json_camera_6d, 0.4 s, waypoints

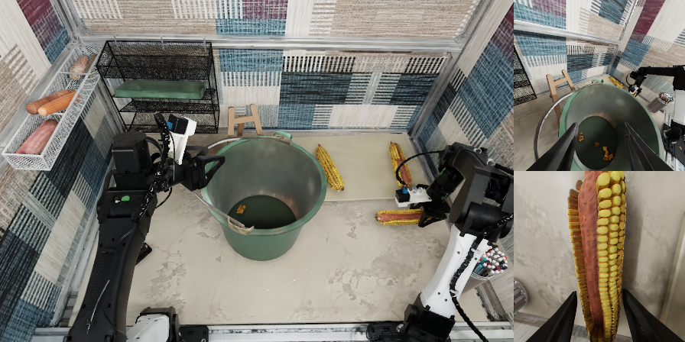R 511 141 984, -22 74 63, -4 -66 75, 63. L -103 -34 701, 73 -35 59, 68 38 -62, 59. Camera 885, 1 -62 -79
{"right": {"position": [0.511, 0.141, 0.984], "rotation": [-0.974, -0.144, -0.173, -0.036, -0.657, 0.753], "gripper": 0.063}, "left": {"position": [-0.103, -0.034, 0.701], "rotation": [0.007, -0.855, -0.518, 0.685, 0.382, -0.621], "gripper": 0.059}}

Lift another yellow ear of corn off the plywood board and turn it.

{"right": {"position": [0.516, 0.117, 0.961], "rotation": [-0.975, -0.147, -0.166, -0.028, -0.658, 0.753], "gripper": 0.069}, "left": {"position": [-0.103, -0.033, 0.702], "rotation": [0.007, -0.855, -0.519, 0.684, 0.383, -0.621], "gripper": 0.059}}
